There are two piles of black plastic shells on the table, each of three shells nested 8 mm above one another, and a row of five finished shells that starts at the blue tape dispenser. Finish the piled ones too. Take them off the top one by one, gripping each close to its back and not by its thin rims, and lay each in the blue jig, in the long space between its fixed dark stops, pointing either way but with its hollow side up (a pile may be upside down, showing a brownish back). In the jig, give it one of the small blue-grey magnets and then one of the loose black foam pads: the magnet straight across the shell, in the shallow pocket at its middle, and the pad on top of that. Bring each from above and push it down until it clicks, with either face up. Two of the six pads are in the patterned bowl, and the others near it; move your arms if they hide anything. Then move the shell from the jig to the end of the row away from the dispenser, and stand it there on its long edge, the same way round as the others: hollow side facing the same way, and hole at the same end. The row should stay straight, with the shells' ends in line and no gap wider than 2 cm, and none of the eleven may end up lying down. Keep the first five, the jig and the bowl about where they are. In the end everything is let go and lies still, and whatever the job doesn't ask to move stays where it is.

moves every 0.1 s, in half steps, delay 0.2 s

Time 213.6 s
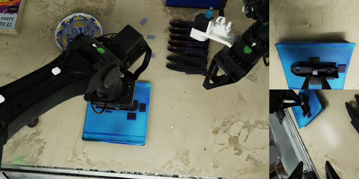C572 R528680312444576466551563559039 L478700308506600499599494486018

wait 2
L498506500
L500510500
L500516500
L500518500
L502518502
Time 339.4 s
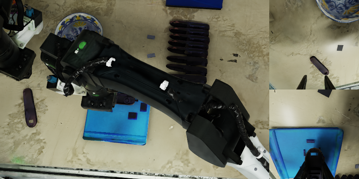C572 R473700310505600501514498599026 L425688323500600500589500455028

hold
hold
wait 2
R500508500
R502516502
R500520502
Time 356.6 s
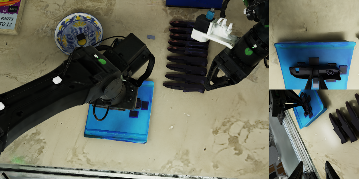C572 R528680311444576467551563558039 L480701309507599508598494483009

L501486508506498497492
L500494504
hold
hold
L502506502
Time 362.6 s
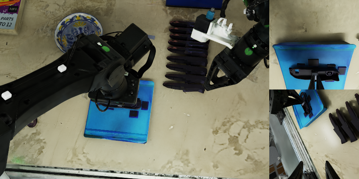C572 R528680311444576467551563558039 L480701310507600500598494483000

hold
hold
hold
hold
L500504498
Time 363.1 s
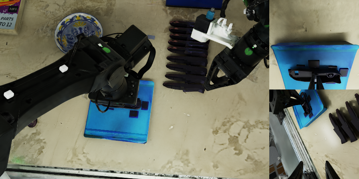C572 R528680311444576467551563558039 L480702310506600500598494483000

L500508498
L500512498
L502514500
L500516498498502502500
L500518496
L497518494496502504500
L497520492496502504500
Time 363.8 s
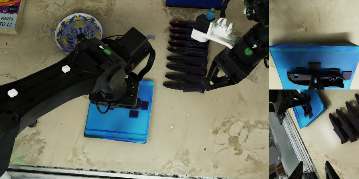C572 R528680311444576467551563558039 L480704309506600499598494483000

L495526490495502507500
L495530488493502509500
L493530489493502509500
L493530489493500507500
L493530489493500507500
L493530489493500507500
L493530489493502507500
L493530489493502507500
L493530489493502507500
L493530489493502507500
L493530489493500507500
L502498498500500500500
L509470509508500495500
L509460509508500495500
L507452509506500495500
L507436507506500495500
L505426508505498493500
L479434512508506495535
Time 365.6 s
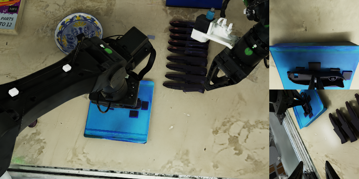C572 R528680311444576467551563558039 L480703310505600499598495483000

L455446515510512497535
L430464519512520499523
L415478519512526503500
L413488517515530505500
L418492524516532502500
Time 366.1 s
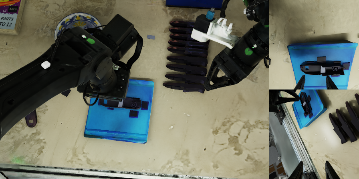C572 R528680311444576467551563558039 L472697312507600501597493478035

L418496528518534502500
L421498532520534500500
L433504533520532500500
L447504532520530500500
L461504530520528500500
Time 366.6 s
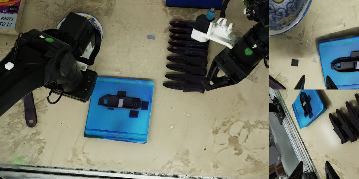C572 R528680311444576467551563558039 L455700315506600503594496465035

L469500527520524500500
L475494527518518498500
L481490526518514498500
L488488523516510498500
L494492517514508499500
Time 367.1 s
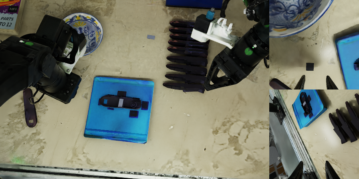C572 R528680311444576467551563558039 L446704317506600506588498453035

L499494514512506499500
L499498512510502499500
L499498514510502499500
L499498514510500499500
L499496512508500499500
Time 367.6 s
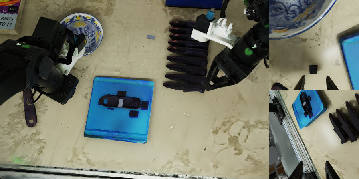C572 R528680311444576467551563558039 L446706317507599508587498450035

L499494512506500499500
L499492510506500501500
L499490510506500501500
L499492510
L499492510
L499492508
L499492508
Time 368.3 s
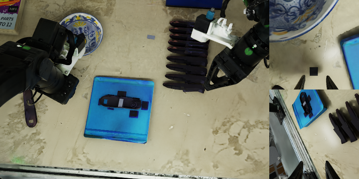C572 R528680311444576467551563558039 L446707318507599510587499450035

L501492506
L501492506
L500492504
L502492504
L502494504
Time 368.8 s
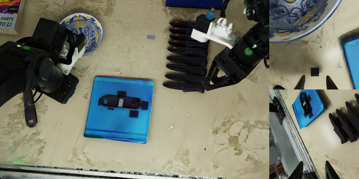C572 R528680311444576467551563558039 L446707319506599510587500450035

L502496502
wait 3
L500508504
L500514504
L500520504
L500526500
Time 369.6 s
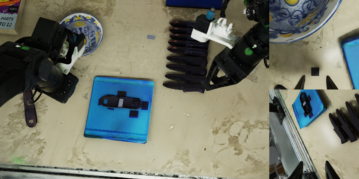C572 R528680311444576467551563558039 L446706319507599512587500450035

L497532494
L495536488494500501500
L494540484492500503500
L494540484490500503500
L495536486492500503500
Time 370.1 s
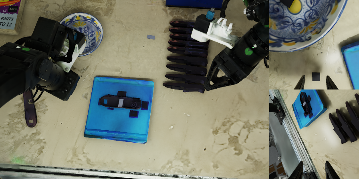C572 R528680311444576467551563558039 L446707321508598516587501450035

L495532486492500503500
L494528484492500503500
L494526484490500503500
L494526484490500503500
L494526482490500503500
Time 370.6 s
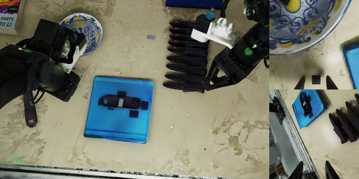C572 R528680311444576467551563558039 L446708321508598516587501450035

L494520484492500503500
L495512490
L498504498
hold
hold
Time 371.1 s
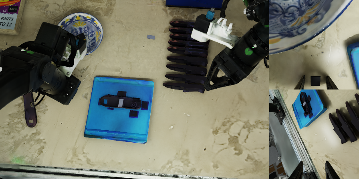C572 R528680311444576467551563558039 L446711320507599512587500450035

L500502500500500500465
L498502498500500500465
L500502498498500500486
L500500498498500500486
L500502498498500500486
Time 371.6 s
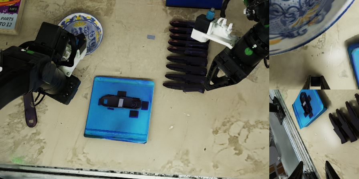C572 R528680311444576467551563558039 L446711320507599513586501450015

L502474504502500498490
L503448510504500498490
L503426510506500497490
L503406512508500497490
L503414508508500495490
L500432500
L521458486500494498490
L544470477498488496490
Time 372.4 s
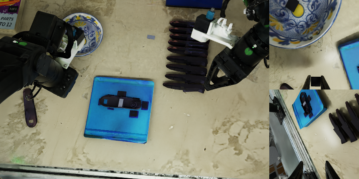C572 R528680311444576467551563558039 L446701322507599515586501450015

L570468477499478494490
L586464479501472492490
L581464484501466492490
L579470484499462494490
L579476482497460494490
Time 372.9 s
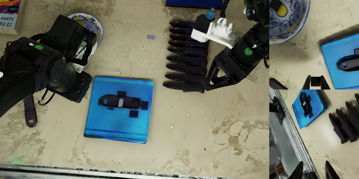C572 R528680311444576467551563558039 L456698316508599512589498454015

L574480480498462496490
L569478483500464496490
L557476488500466496490
L550476493502470496490
L542478494502474498490
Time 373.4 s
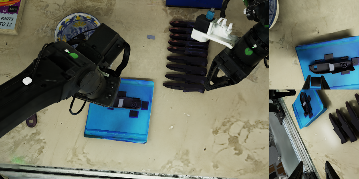C572 R528680311444576467551563558039 L472696312509599512595495469015

L534480495502478498490
L530482497502480498490
L520484500502484500490
L512490501502488500490
L508498503502492500490
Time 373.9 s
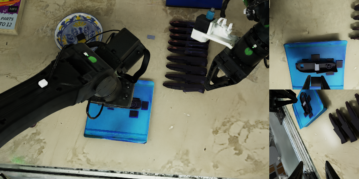C572 R528680311444576467551563558039 L479695310509599512598493481015

L506502503
L504508502
L504508502
L502506500
hold
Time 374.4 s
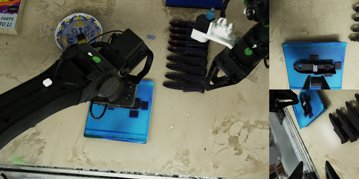C572 R528680311444576467551563558039 L480696310509599512598493483015

hold
hold
hold
hold
hold
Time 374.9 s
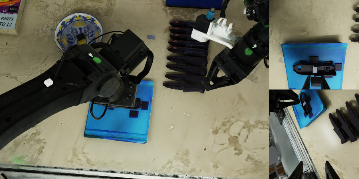C572 R528680311444576467551563558039 L480696310509599512598493483015

hold
hold
hold
L500504500
L500510500
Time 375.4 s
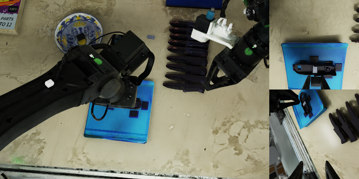C572 R528680311444576467551563558039 L480697310508599513599494484015

L500516502
L500512502
L502512504
L502514504
L500512504
L500508504
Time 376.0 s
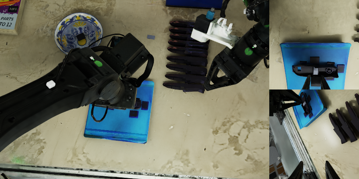C572 R528680311444576467551563558039 L480698310508599513599494484015

L500504504
L500502504
L500502504
L500502504
hold
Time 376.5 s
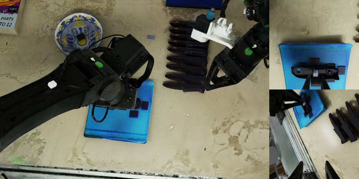C572 R528680311444576467551563558039 L480699310508599513599494484015

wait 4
L502504500
L502510500
L504514500
L502520498
L500522496
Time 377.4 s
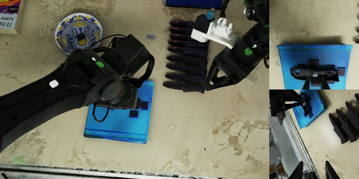C572 R528680311444576467551563558039 L480700310509599513599494484015

L500524496
L498522496
L497522494498500502490
L495524492496500504490
L495524490494500505490
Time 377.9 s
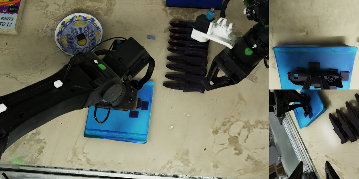C572 R528680311444576467551563558039 L480703310508599513599494484015

L495522490494500505490
L495522490494500505490
L495520490494500505490
L495520490494500505490
L495520490494500505490
L495520490494500505490
L495520490494500505490
L495520490494500505490
L495522490494500505490
L497510494498500502490
L500498500500498500490
L500498500500498500514
L500498498500500500512
L500498498500500500510
hold
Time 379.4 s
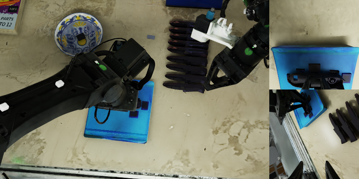C572 R528680311444576467551563558039 L480704310508599513599494484021

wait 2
L504476502504500498500
L507452507506500495500
L507436507506500495500
L509424507507500493500
L504436504506508495514
L500454498504516498514
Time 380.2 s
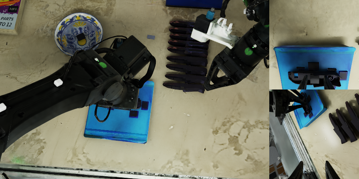C572 R528680311444576467551563558039 L481701311509599513599494484026

L500468496502530502508
L502472498502542502500
L506470499504550502500
L510472499504554500500
L510480497502556500500
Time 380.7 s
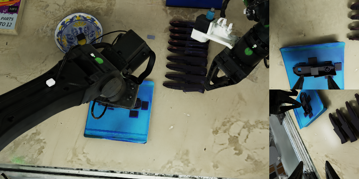C572 R528680311444576467551563558039 L481696311509599513595496468040

L510486495500558500500
L510490495498558500500
L510496495498558502500
L510500495496558502500
L508504495496558502500
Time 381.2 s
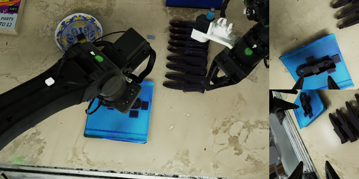C572 R528680311444576467551563558039 L481695310509599511579499439040

L508500495496558502500
L510496497496558500500
L512492499498558500500
L512492499498558498500
L510492497496556500500
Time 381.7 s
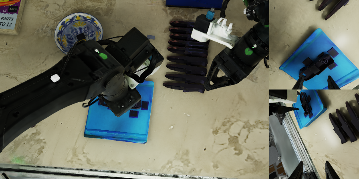C572 R528680311444576467551563558039 L482696309508599507554502416040

L510494495496558500500
L510494495496558500500
L509494493496558498500
L511494493496558498500
L513494493496558498500
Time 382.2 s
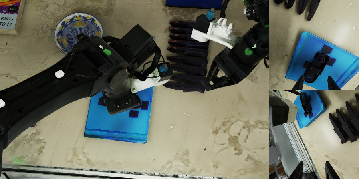C572 R528680311444576467551563558039 L482696309507600505527503404040

L513494491494558501500
L513494491494558501500
L511500491494544499500
L509506491494528497500
L509512489494516497500
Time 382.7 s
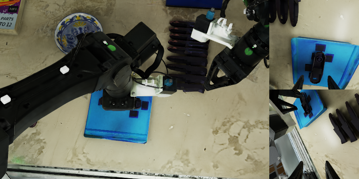C572 R528680311444576467551563558039 L483696310505600503492503400040

L509516489494508497500
L509516489494506497500
L507514489494504497500
L507510487494504497500
L507508487494504497500
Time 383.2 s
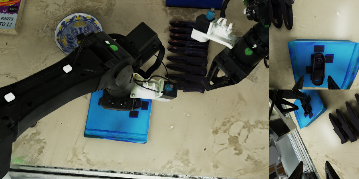C572 R528680311444576467551563558039 L483698310505600502486503401040

L507508487494502497500
L505506487494502497500
L505506487494502497500
L505504491496502496500
L503502494
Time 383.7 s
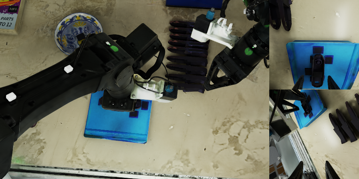C572 R528680311444576467551563558039 L483698310506600501486502401040

hold
hold
hold
hold
L500508502
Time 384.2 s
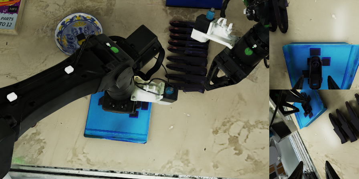C572 R528680311444576467551563558039 L484699308507600500485501401040

L500516500
L500518500
L500518502
L502518504
L504518504
L502514504
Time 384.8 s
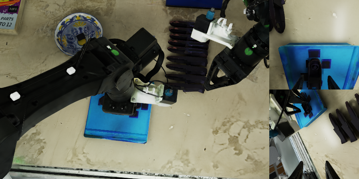C572 R528680311444576467551563558039 L484702308507600500485501401040

L502514502
L502516502
L502512502
L502510502
L502504502
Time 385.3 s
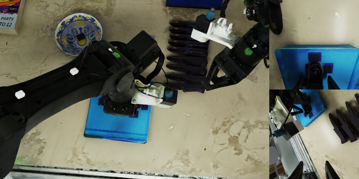C572 R528680311444576467551563558039 L484704308507600500485501401040

L500502502
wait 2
L496504502
L494506503
L496504502
L496502504
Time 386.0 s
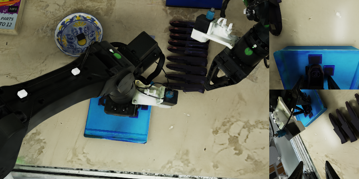C572 R528680311444576467551563558039 L484705308507600500485501401040

L498500504
L496500504
L496500504
L498500504
hold
L498500502500500502460
L498500502500500502460
L500498502500500500475
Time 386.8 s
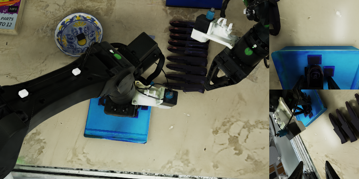C572 R528680311444576467551563558039 L484706308507600500484501401026

L500498502500500500475
L500498502500500500475
L503476506502500498490
L505452510504500496490
L503438510
L501430508504498496490
L496436504
